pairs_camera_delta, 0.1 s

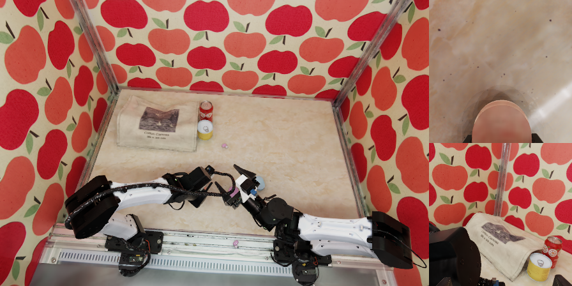R 41 106 791, -68 -68 28, 74 -63 25, 77. L -59 199 992, 27 23 94, 76 55 -35, 41. Camera 974, 2 -54 -84

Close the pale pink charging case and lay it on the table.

R: position x=+0 y=+0 z=+0 grip=+1 | L: position x=-6 y=+5 z=+5 rotation rx=+0.4 ry=-1.2 rz=-0.4 grip=-7
